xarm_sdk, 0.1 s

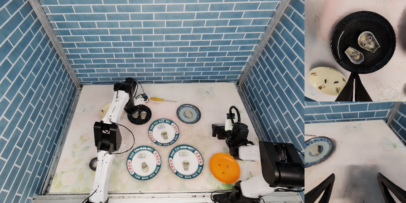R 364 -357 48, 85 -5 -52, -8 -100 -3, 93. L 503 153 62, 11 -3 -99, -87 -49 -8, 4. Camera -78 74 899, 61 -5 -79, -10 -99 -1
right.set_servo_cartesian([364.4, -356.6, 47.5, -176.8, -58.6, -7.5])
right.set_gripper_position(850)
left.set_servo_cartesian([502.7, 152.7, 62.1, -175.5, -4.6, -60.8])
left.set_gripper_position(34)

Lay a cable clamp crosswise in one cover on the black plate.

right.set_servo_cartesian([364.5, -356.6, 47.6, -176.8, -58.6, -7.5])
left.set_servo_cartesian([501.0, 98.8, 68.0, -169.9, -3.4, -89.4])
left.set_gripper_position(0)
